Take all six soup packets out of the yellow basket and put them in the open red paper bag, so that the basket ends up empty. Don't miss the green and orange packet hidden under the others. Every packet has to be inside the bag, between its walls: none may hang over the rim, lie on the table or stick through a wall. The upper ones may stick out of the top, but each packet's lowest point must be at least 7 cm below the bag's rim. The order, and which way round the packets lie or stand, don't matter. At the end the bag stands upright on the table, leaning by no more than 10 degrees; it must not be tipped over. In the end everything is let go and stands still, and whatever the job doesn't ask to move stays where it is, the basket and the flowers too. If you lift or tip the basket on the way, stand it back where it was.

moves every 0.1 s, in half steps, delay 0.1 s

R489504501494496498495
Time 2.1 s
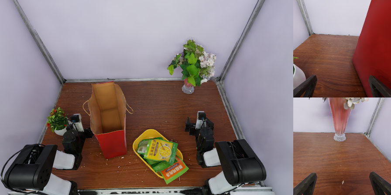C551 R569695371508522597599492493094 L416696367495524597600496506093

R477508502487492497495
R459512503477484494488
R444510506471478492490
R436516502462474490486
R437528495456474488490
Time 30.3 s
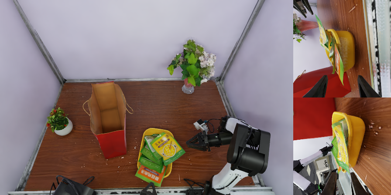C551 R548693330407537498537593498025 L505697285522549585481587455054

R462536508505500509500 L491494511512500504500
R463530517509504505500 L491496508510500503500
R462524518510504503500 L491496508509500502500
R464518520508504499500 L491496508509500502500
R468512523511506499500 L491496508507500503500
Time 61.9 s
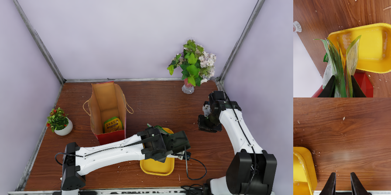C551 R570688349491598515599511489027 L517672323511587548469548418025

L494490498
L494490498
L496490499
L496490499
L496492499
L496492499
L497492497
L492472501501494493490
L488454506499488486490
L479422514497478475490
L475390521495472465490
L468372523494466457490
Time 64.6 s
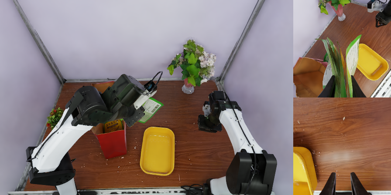C551 R570688349491598515599511489027 L491622339534574558566525429025

L458440517496464453490
L458444520496464453490
L454448519498462455490
L448452520497460456490
L445470520496458461490
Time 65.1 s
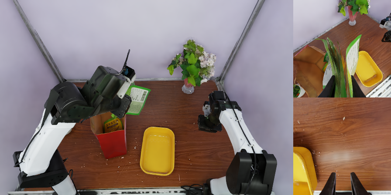C551 R570688349491598515599511489027 L480616343532570564586508449025

L446488523495456465490
L444510524491456470490
L445514530493454471490
L444520534494454472490
L444524534493454474490
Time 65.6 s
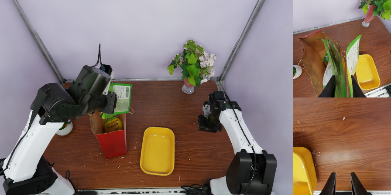C551 R570688349491598515599511489027 L466622345519574564597495477025

L466508526499468479490
L469514526501468480490
L469524526501466480490
L475520521501472483490
L480528528503470487490
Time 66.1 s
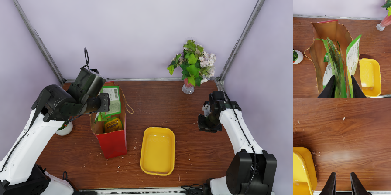C551 R570688349491598515599511489027 L456631348507579561599489502025

L490536531504470488490
L489546530505470491490
L490554531503472493490
L494556533508476493490
L496558533507478495490
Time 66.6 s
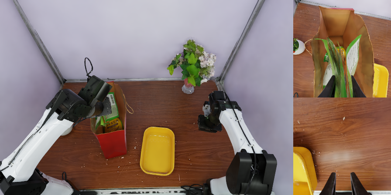C551 R570688349491598515599511489027 L454645350497582557598491518025

L499534530509484495490
L502534530507486495490
L499546530504488498490
L499570530497488500490
L500554526497492500490
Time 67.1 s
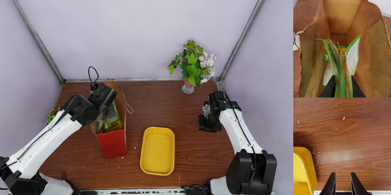C551 R570688349491598515599511489027 L454658353492584554596493526025

L503550525497494500490
L504548524496496499490
L502552520494496498490
L503546518494498498490
L501540514494498498490
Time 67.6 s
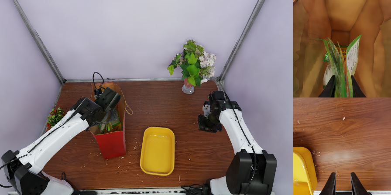C551 R570688349491598515599511489027 L454667355489586551596495529025

L503534513494500498490
L502534510493500497490
L504532508493500497490
L505528507494500498490
L503528505494500498490
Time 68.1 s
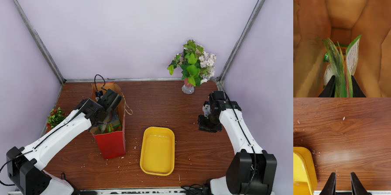C551 R570688349491598515599511489027 L453672356489587548595496530025

L502528507494500498490
L502530507493500497490
L501524506495500496490
L502518504495500496527
L503514503497502497527
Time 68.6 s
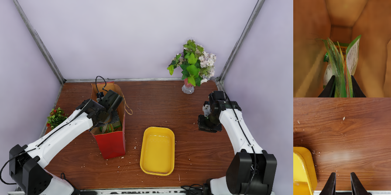C551 R570688349491598515599511489027 L454675356489588546595496530028

L500510503497502497523
L500512500
L498512499
L500512497494502501500
L498512496494502501500
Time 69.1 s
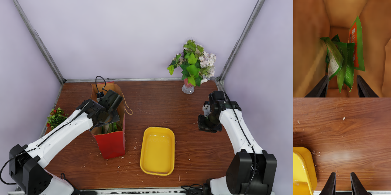C551 R570688349491598515599511489027 L454674357489587548595495530051

L498512496494502501500
L498514496494502501500
L498512496494502501500
L498512496494502501500
L498512496494502501500
L498512496494502501500
L498514496494502501500
L498512496494502501500
L500512497494502501500
L501512496494502501500
L500512497
L500512497
L500512497
L501512496
L501512496
L501512496
L501512496
L501512496
L501512496
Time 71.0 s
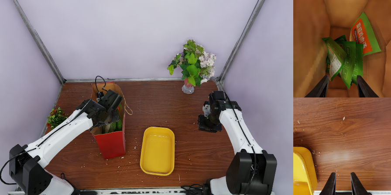C551 R570688349491598515599511489027 L454675357489588547595495531051

L500508497
L500506497
hold
hold
hold
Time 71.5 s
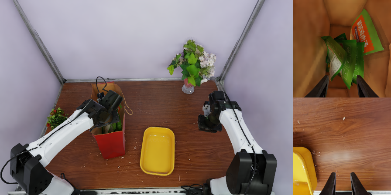C551 R570688349491598515599511489027 L454676357490588545595496530051

hold
R483502496 L499488507
R464502494500498500500 L499478514501502498500
R439506487 L498458524504504498500
R419508486501496498500 L501438534508506496500
R435508488 L502440530508506496500
R435512491 L500432526509506495500
R434518493501506498500 L498424522510508498500
